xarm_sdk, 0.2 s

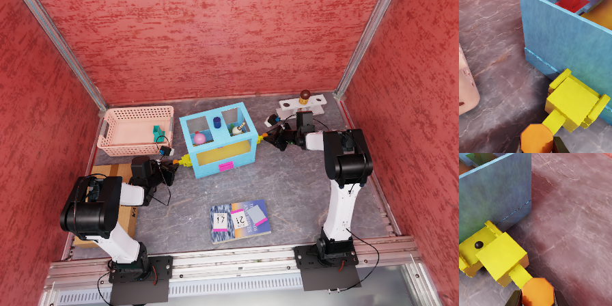R 477 -178 38, 48 70 -53, 84 -54 5, 21. L 372 215 33, 73 -44 -53, -52 -85 -2, 21. Camera -119 4 887, 53 -1 -85, -6 -100 -2
right.set_servo_cartesian([476.9, -177.6, 37.9, 174.7, -57.7, 62.1])
right.set_gripper_position(203)
left.set_servo_cartesian([372.3, 214.5, 33.2, -177.7, -58.2, -33.6])
left.set_gripper_position(202)

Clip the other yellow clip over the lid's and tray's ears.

right.set_servo_cartesian([461.4, -148.3, 44.0, 179.9, -60.6, 63.3])
right.set_gripper_position(100)
left.set_servo_cartesian([374.8, 194.8, 48.6, -179.0, -61.7, -36.9])
left.set_gripper_position(102)
